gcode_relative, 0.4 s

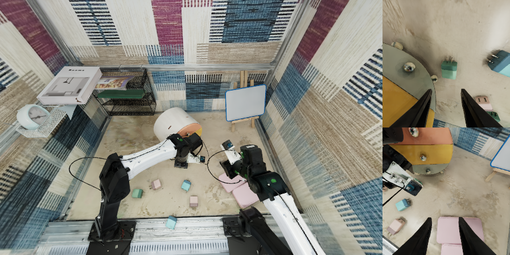R 240 -226 199, 65 30 -70, 48 -87 6, 50. L 298 -14 91, 24 6 -97, -97 13 -23, 51. Camera -42 -62 800, 63 -1 -78, -3 -100 -1

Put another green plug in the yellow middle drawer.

T1 G91 G1 X0.0 Y0.0 Z0.0 A0.0 B0.0 C0.0 S49.6
T2 G91 G1 X4.0 Y1.4 Z-32.1 A0.1 B0.1 C-0.3 S49.8
